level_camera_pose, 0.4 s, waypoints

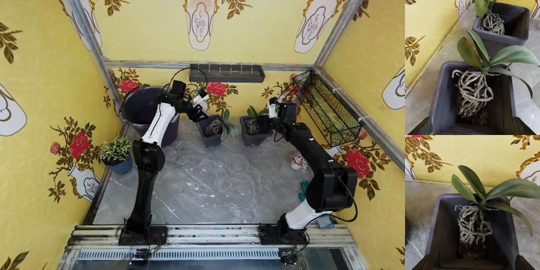R 338 606 624, -9 58 81, 99 0 12, 73. L 14 593 658, 76 58 31, 38 -1 -92, 72. Camera 857, 1 76 65, 100 -2 0
R585651406491558581599500512073 L504648414576558531538499408072

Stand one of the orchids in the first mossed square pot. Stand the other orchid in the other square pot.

R584651406491557581599500512073 L504649415575558531539499408073
